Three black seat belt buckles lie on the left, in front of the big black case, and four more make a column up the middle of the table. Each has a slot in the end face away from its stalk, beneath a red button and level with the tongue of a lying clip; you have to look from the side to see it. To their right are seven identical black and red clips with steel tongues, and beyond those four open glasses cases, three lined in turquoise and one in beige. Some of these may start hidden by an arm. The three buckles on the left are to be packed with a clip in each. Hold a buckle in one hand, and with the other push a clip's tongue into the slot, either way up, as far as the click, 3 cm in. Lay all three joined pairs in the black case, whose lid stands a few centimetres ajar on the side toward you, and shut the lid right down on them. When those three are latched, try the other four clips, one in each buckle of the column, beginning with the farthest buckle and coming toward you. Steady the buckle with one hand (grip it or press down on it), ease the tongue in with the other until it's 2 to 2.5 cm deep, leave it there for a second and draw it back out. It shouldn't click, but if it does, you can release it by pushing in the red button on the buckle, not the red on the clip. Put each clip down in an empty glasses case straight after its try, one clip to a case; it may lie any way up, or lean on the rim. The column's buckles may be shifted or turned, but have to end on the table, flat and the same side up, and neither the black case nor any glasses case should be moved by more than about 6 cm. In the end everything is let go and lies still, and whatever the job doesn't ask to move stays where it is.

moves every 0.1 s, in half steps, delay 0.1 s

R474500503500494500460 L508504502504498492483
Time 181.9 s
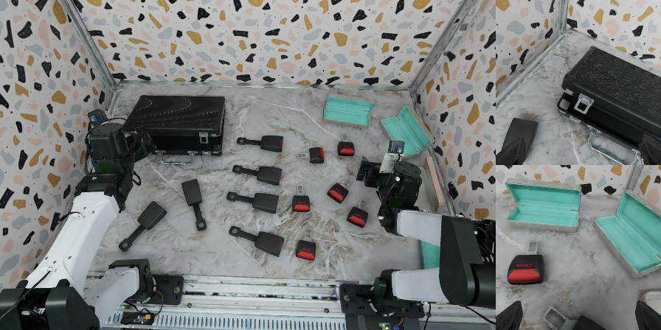C560 R600685363518539590598492484091 L421660365475551582589479540093

R450500506500486502460 L516508503507498486483
R424500510500480502460 L524514503511496477491
R412500510500476502460 L530516505515496471500
R416500510500478502460 L532508508517496469500
R418500512500480504476 L533502510520494467500
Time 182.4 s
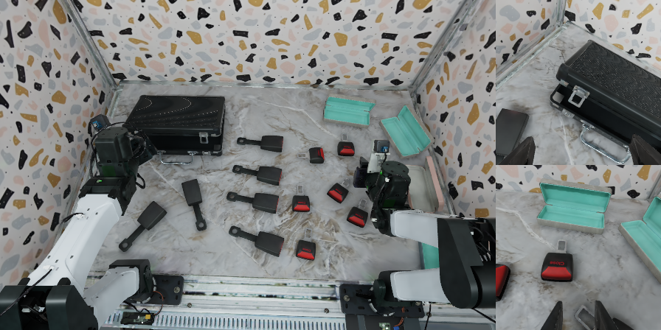C560 R588685364506539592600492496015 L424664365478552583586470542077

R419498514500480504494 L533500512522494467500
R415494518500480504500 L533502510522494467500
R413492520502480504500 L533502510522494465500
R413494520502480504500 L533498512522494465500
R415498518500480504500 L533498512522494465500
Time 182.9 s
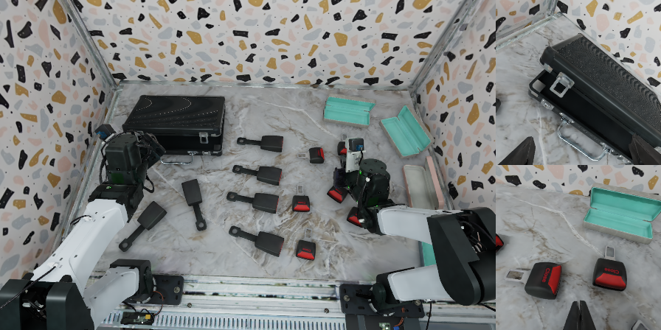C560 R570685366490540591599493514000 L430668365484548586577452541077

R415494518502480504500 L533500512522494465500
R411490520502480506500 L535502512522494465500
R409490518502478506500 L533502510522494465500
R407492519502478506500 L531500513522494465500
R407494517502478506500 L529496513522492465500
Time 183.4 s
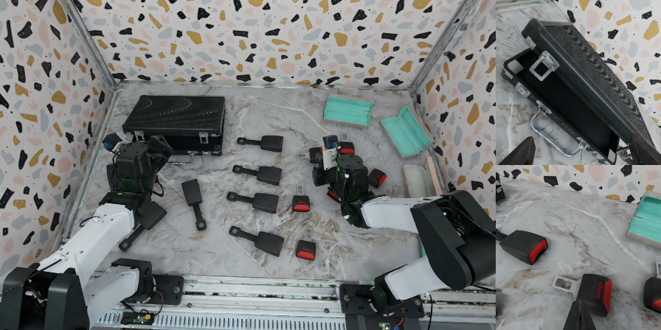C560 R551686369475540588595494530000 L437671366491542590563432538077

R405494515502476506500 L529496513522492465500
R403494515502474506500 L529496511522490465500
R401492515502474508500 L525496511522490465500
R401492515502474508500 L525496511522488467500
R399492513500472506500 L523494511524488465500
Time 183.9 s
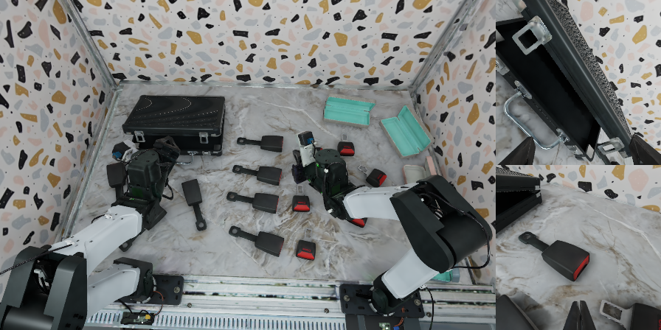C560 R533686371461540583589496545000 L444675368497537593548419534077

R399494513500472506500 L524492509524488465500
R398496511500472504500 L520492509524488465500
R400506507498472502500 L522488509526488465500
R400514503498470502500 L522488509526488465500
R402516503498470500500 L522488509526490463500
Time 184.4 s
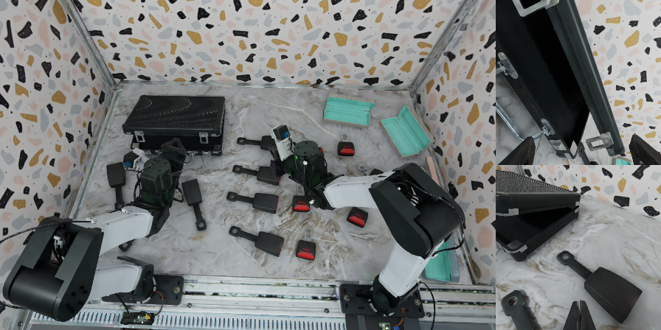C560 R517684374448537577582498557000 L449678368499530595532410529077

R404518505498470500500 L520486509526488463500
R412518502498472500500 L516484507524488465500
R422518500498476500500 L514480505523490469500
R436520497498480498500 L508480504521490473500
R452518496498484498500 L504480502517492479500
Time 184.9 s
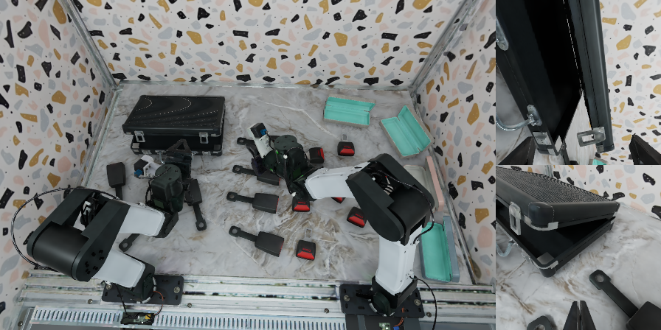C560 R501686376436536568573499569000 L454680370500522598515404522077

R460516498498486498500 L504486500515494483500
R464516498498486498500 L502488500511494485500
R464516498498488498500 L504494500509494488500
R466518496498488498500 L502494498508496490500
R468518494498488498500 L502496500508496490500
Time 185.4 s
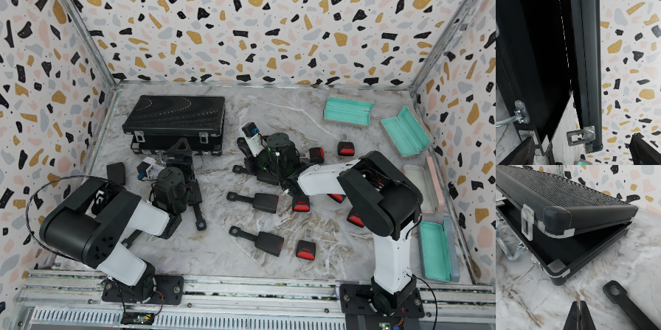C560 R495687377432536564568500573000 L456680370499516599506401516077

R468518496498490498500 L502496500508496492500
R468516496498490498500 L504498498508496492500
R472514495498490498500 L502496498506496494500
R480514495498492498500 L500494498506496494500
R486514495498494498500 L498494498504496496500
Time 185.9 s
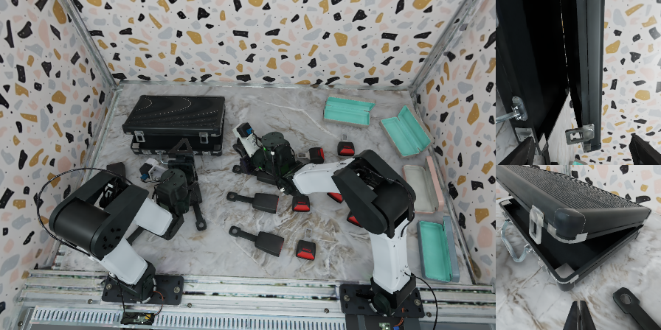C560 R491688377430536561566500575000 L457680371498514599502401514077

R488514495 L498496498
R488514497
R488514495
R488512495
R492506496
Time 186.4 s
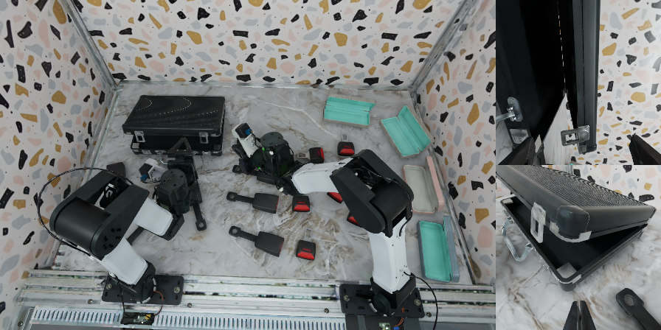C560 R491689377429537560565500576000 L457679371497513599501401513077

R496500500
hold
hold
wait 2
R488506509 L502502506
R475514515 L502502510
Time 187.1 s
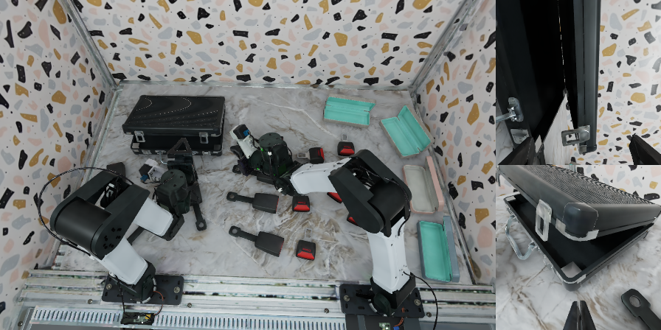C560 R489690376429537559564500577000 L457679370497513599501401513077

R463520520 L503502520
R459524516 L505498528502502498500
R461522518 L508494540
R465520522 L506494544
R475516521 L504494550
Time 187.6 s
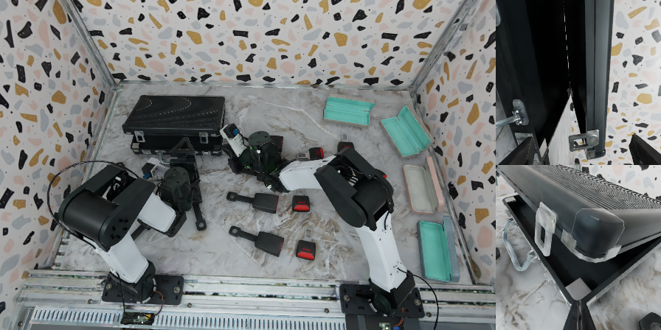C560 R480693380427537558562500579000 L457682374497515599501401515077

R483514519 L505496554
R487518517 L505494556
R487520517 L503492556
R490518510 L503492552
R498514504 L502496546
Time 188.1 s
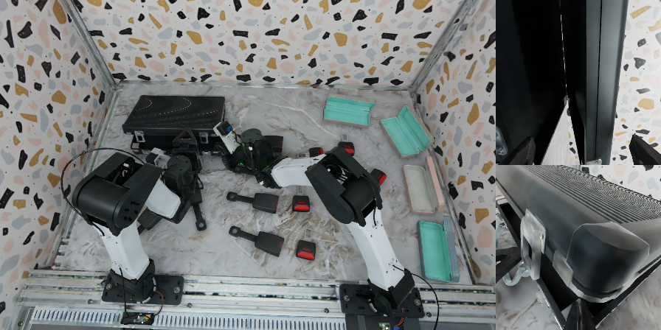C560 R477696384427537558562499578000 L458682384496513599499401513077

R506528492494504494500 L502500538
R507540488490502492500 L502504532
R511552483487502489500 L499504526496504504500
R511552483485502489500 L499504520496502504500
R513562479483502487500 L499502516
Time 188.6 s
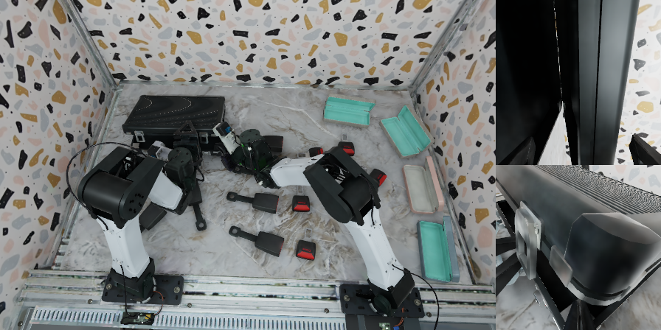C560 R477696384427537558562499578000 L458682388497512599499401512077

R515570477481502485500 L499502514
R517576475481502483500 L499504514
R517580473479502483500 L499504514
R519586471477502481500 L499502514
R521592469477502479500 L499500514
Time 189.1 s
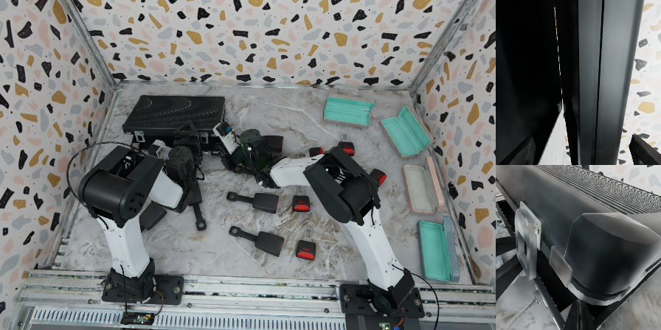C560 R477696384427537558562499578000 L458682389497512599499401512077

R520596467475502479500 L497500516
R520600467475502477500 L497500514
R522600467475502477500 L497502512
R522600467475502477500 L499502512
R520600467475502477500 L498502510
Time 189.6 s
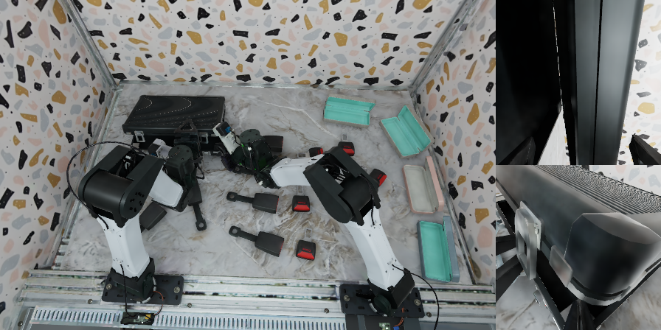C560 R477696384427537558562499578000 L458682390497512599499401512077

R522600467475502477500 L498502510
R522600467475502477500 L498502508
R522600467475502477500 L500504506
R522600467475502477500 L500502502
R522600467475502477500
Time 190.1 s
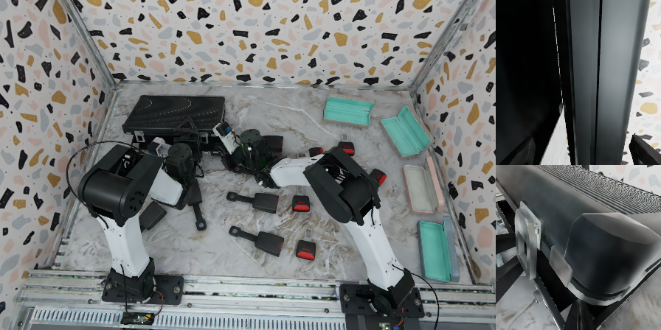C560 R477696384427537558562499578000 L458682391498513599500401513077

R522600467475502477500
R522600467475502477500
R522600467475502477500
R520600465473502477500 L500478500510500498500
R518600463473500477500 L500458502518500495500
R518600461473500479500 L500434504528500493500
R516598459473498479500 L500414504536498492500
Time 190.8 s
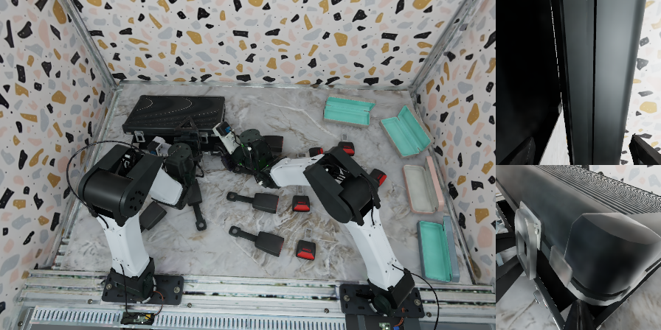C560 R477696384427537558562499578000 L458681391498511599500401511077

R514598457473498479500 L498396508536498492500
R514600455473498479500 L499382512534498492500
R514600455473498479500 L498398508528498493500
R512598455473496479500 L497392512524500495500
R512598453473496479500 L497374520526500495500
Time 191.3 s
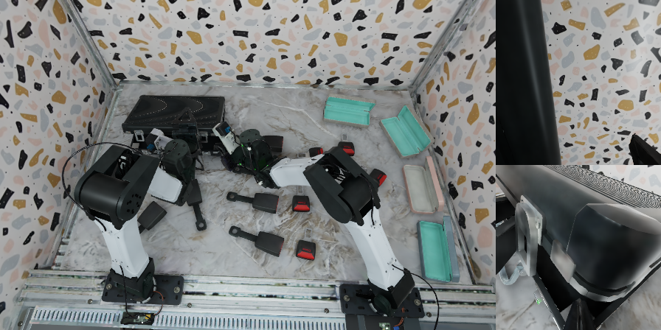C560 R476696384427537558562499579000 L458672393498502600499400502077

R512598453473496479500 L497372520528500493500
R510598453473496479500 L496352532530500493500
R510598453473496479500 L496344538530500493500
R510598453473496479500 L497360530528500493500
R512596453473496479500 L497374518528500493500
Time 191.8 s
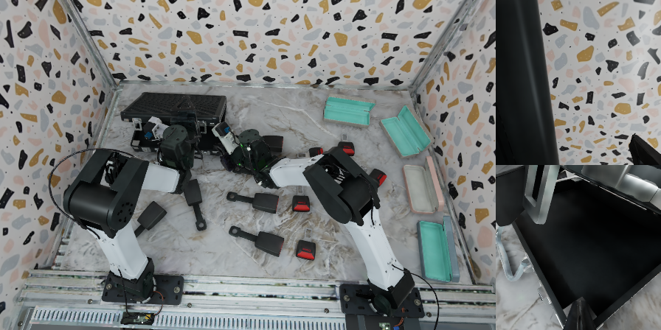C560 R476696384427537557562499579000 L458664399498502600500400502077

R512596453473496479500 L497382526524500495500
R512592455475496481500 L498368544522500495500
R514592457475496481500 L498368542524500495500
R516590457475496481500 L497376554524500493500
R516590459473496479500 L497386562522500495500
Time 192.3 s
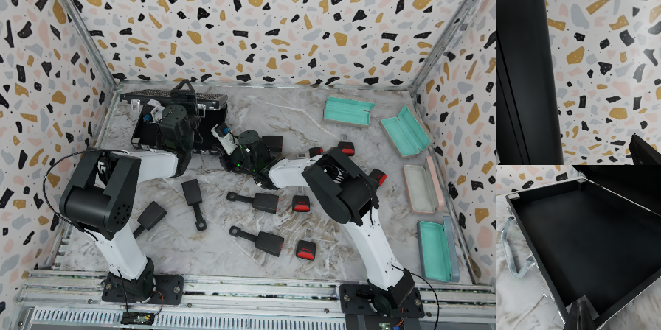C560 R475696383427536558562499579000 L459656407498505600501400505077

R518590459473496479500 L497394556522500493500
R518590459473496479500 L495410564520498495500
R518590459473496479500 L493428570516498495500
R518590459473496479500 L493434562516498495500
R518590459473496479500 L491450567512498495500
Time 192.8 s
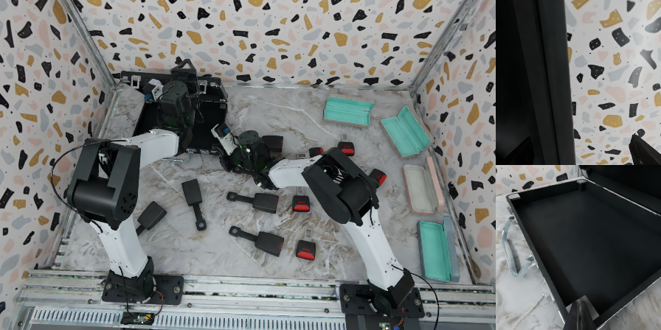C560 R475696383427536558562499579000 L460649419499504600501400504077

R518590459473496479500 L491468571508498498500
R518590459473496479500 L492476580508496498500
R516590459473496479500 L490488579504496498500
R518590459473496479500 L489498565
R516590459473496479500 L487504557500496500500
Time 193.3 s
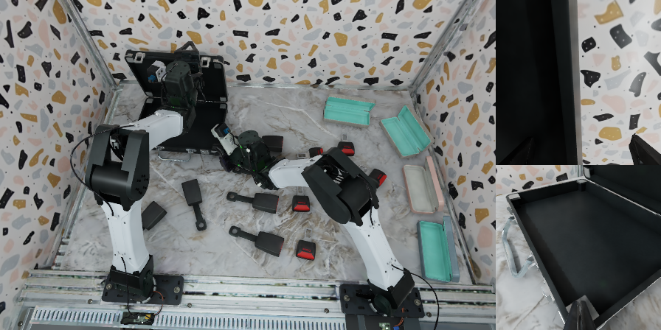C560 R475696383427536558562499579000 L461646433500502600500400502077

R518590459473496479500 L486506545
R518590459473496479500 L484508537498494500500
R517562469479498483500 L483506523498494500500
R517534479485500489500 L483506515498494500500
R517524483488502491500 L480504509
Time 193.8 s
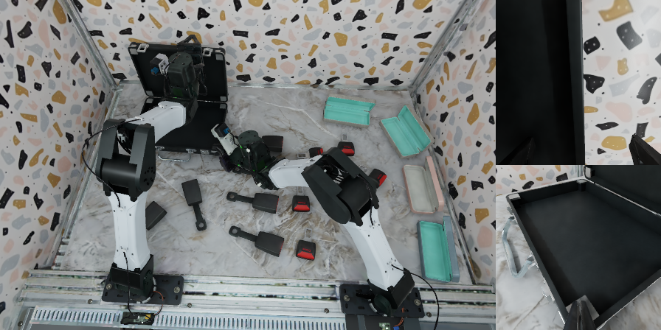C560 R475696383427536558562499579000 L462647440501502600500400502077

R518496493492504494500 L482510493496494506500
R518468503498506498500 L481516475495496514500
R518458507500506500500 L481520471493496516500
R518438505500506500500 L485514445493498522500
R522418505500506500500 L492482424497500526500
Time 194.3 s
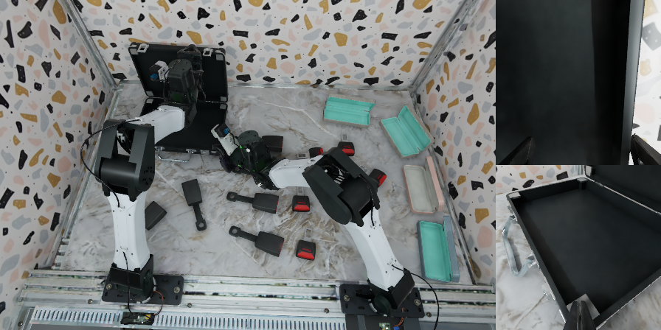C560 R476696382427538557562500579000 L460656438500510599508401510077

R520412505502506502500 L494470426499500526500
R540400496502516504500 L496480426497500528500
R555386487504522506500 L498492426495500530500
R559378485506526508500 L500500426493500530500
R563382487510532510500 L504494426495502530500
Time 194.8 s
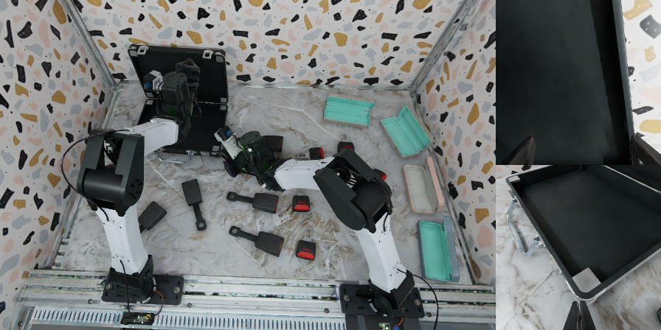C560 R483696374433550554564503577000 L457659423499518598526405517077

R568388491513538511500 L504488426495502530500
R575400486513542511500 L502494422493502530500
R576404488513544511540 L502500422492502532500
R576404490515546513540 L504504422492504532500
R576404492515546515540 L502512422489504531500
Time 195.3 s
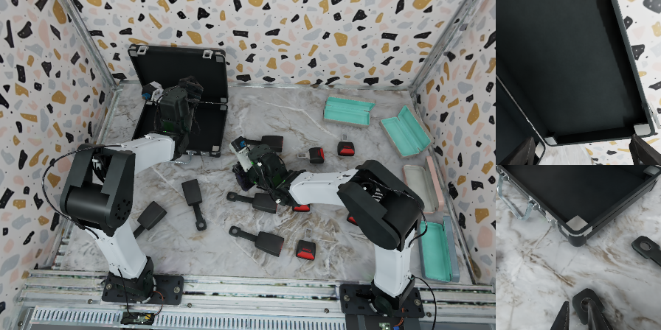C560 R496696362447558561576502564038 L458662409499524597544413522077

R576406490515546515538 L502516422487504531500
R578410490515546513530 L502516422485504531500
R576412490515546513512 L502516424485504531500
R576418488513546513500 L502520422485504531500
R577424486513548513500 L500524422485504531500
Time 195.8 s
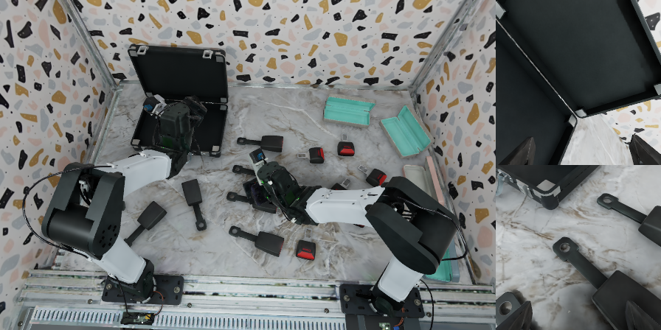C560 R510695352463563568588500548075 L459667395499534594560425528077

R579428484513548511500 L498528422483502531500
R581434482511548511500 L498528422483502531500
R581436482511548511500 L496528422483502531500
R581440480511548511500 L494530420483502531500
R581446478510548510500 L492532420484502533500
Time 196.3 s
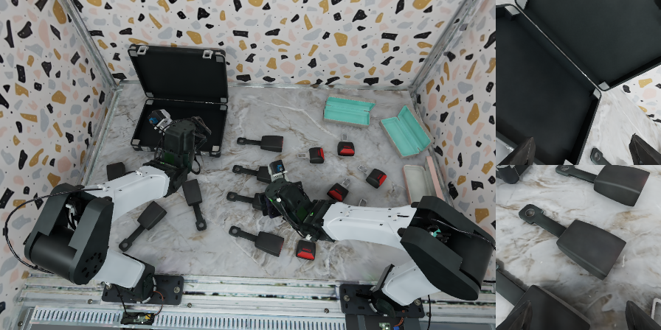C560 R524695341480568570596498529075 L461673381497544590574440531077

R581454476510548508500 L490534418482502533500
R579458478510546508500 L490534420482502533500
R573462482510544510500 L488536416482500535500
R565462487512540509500 L488540410480500537500
R552460495515534511500 L484536421482500533500
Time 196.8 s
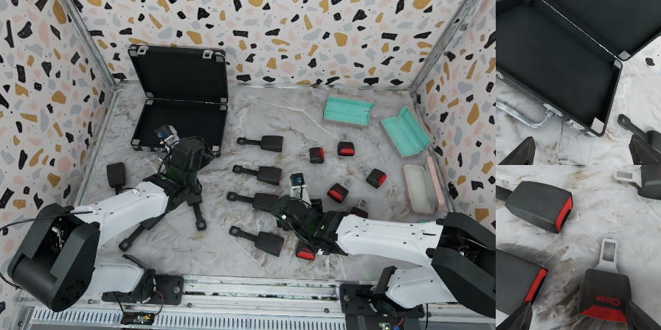C560 R537697331498573569599494510075 L462679366494554584585459533077

R532456508517526511500 L480538419482500535500
R517452519519520513500 L478538415482498537500
R505448526521516515500 L480536421484498535500
R499446528521512515500 L476534425486496533500
R497446530523512515500 L471528433487494529500
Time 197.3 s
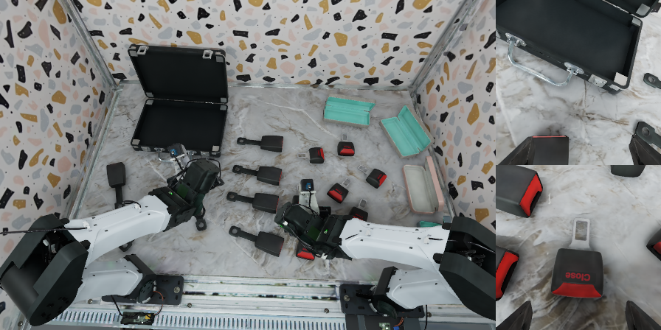C560 R542698328504574567600492503075 L464686353488562578593480531077

R495446530523510515500 L473526437489494527500
R495450528521510515500 L473520445493494522500
R493462522515506513500 L472512459497492518500
R493478516508504508500 L472510465497492516500
R494488510504502504500 L475508471499492514500
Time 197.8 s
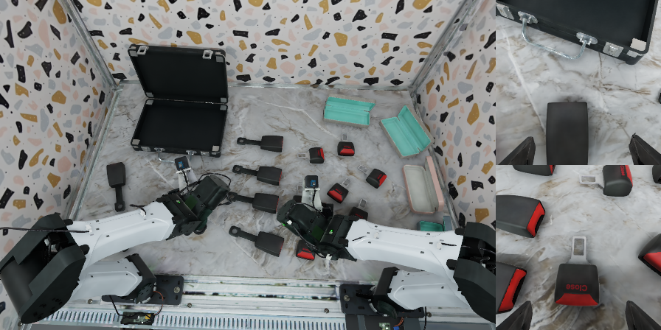C560 R542692331502568573600498499075 L463690344482566573595493530077

R496494508 L479506471499494514500
R496496504 L481506473501494512500
L479506475501494514500
L479506477501494514500
L479506479501494514500
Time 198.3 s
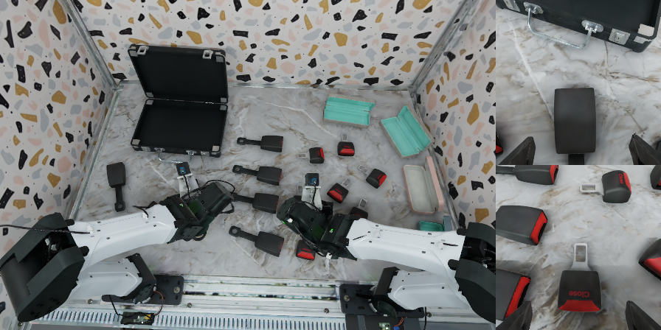C560 R541691332502567574600499498075 L463692340480567572595497530077

L479504485501494512500
L479500489502494510500
L482498493504494508500
L484496495504496508500
L484496495506496508500
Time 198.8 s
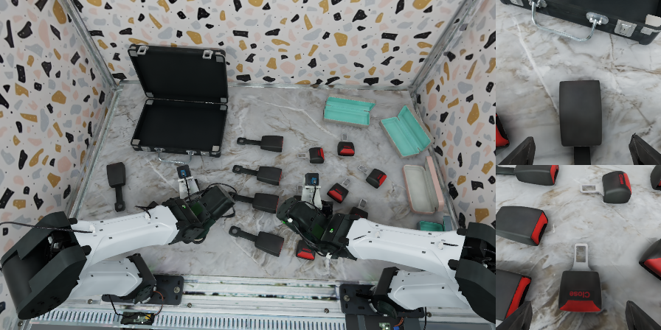C560 R541691332502567574600499498075 L462693339478568570595499530077

L484496495506496508500
L486496497504496506500
L488498497502496504500
L492498498
L496500498
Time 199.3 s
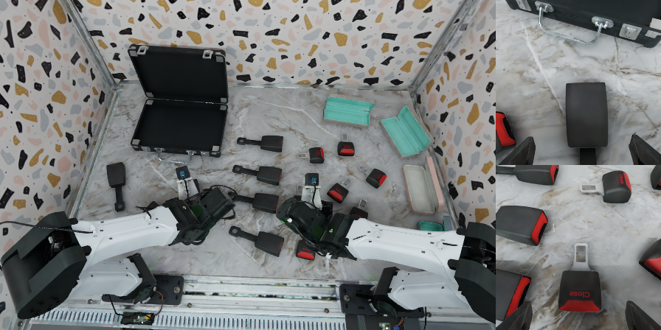C560 R541691332502567574600499498075 L461692338475566571595502532077

hold
hold
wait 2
R500518508500502500500 L502512510502502500500
R501532518502502502500 L505526520
R501548528504504502500 L505542528506500502500
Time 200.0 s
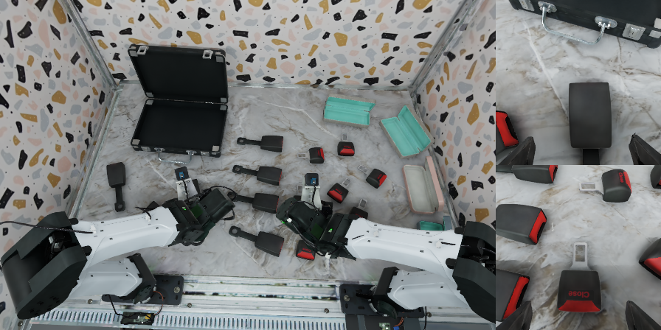C560 R541693332503567574600498497075 L460693338475565572595502532077

R501554530508502504500 L508550536506500502500
R501554524508500504500 L510546534506500500500
R497546520508500504500 L512536531508502496500
R495528514508498506500 L513524527508502494500
R492520510508498506500 L511520521508502496500
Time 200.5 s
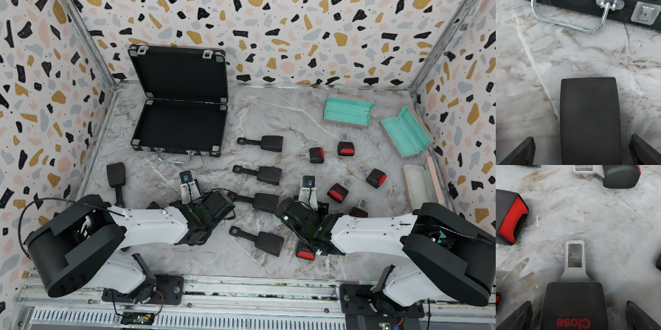C560 R542703337506567574600496495075 L460703341473564572595504532077

R498510506506498506493 L509512518506502496491
R502506504504500504493 L507508512504500498491
R506504500502500502495 L504502510502500500494
R506506498 L502502508
R506506496 L502502508
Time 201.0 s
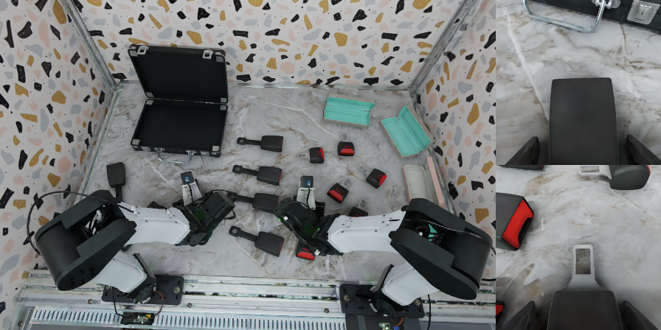C560 R541705338504565576600499495069 L461704343475563574595501532069

R508506496 L502502508
R508506496500500498460 L502502508500500500460
R504504498500500498460 L502498508500500500460
R500500500500500500460 L502496506502500498460
R500500500500500500460 L504496506502500498460
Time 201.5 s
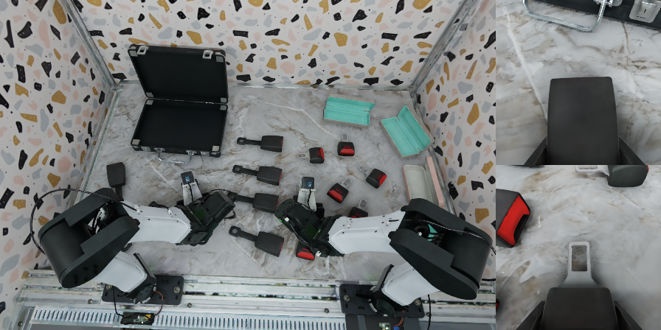C560 R542705338504565576600499495051 L460705343474563573595503532048

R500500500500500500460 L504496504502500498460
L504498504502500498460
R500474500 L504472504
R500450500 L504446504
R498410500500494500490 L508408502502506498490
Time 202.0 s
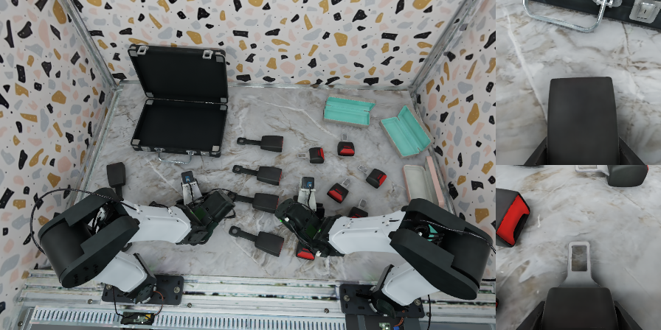C560 R542705337505565575600498495051 L461704343474563573595503532048

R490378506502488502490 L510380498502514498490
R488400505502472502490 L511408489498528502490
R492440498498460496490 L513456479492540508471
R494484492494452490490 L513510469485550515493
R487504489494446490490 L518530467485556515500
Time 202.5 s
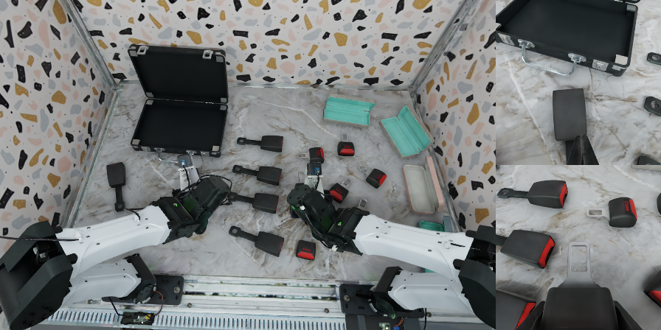C560 R541687339494563577600502506051 L465684345486558580598496520000

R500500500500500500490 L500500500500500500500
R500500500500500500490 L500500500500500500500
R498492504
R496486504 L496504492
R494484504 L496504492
